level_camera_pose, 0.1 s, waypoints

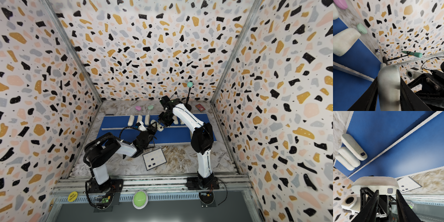R -11 707 482, -34 94 1, 80 30 -53, 34. L -68 728 499, 32 10 94, 37 -93 -3, 36. Camera 873, 2 75 66, 100 -3 0
R497677371466594501580530447034 L483682375532510594537407497036

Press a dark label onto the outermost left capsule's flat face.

R498674369464593499580530448034 L482685375529513595540408501019
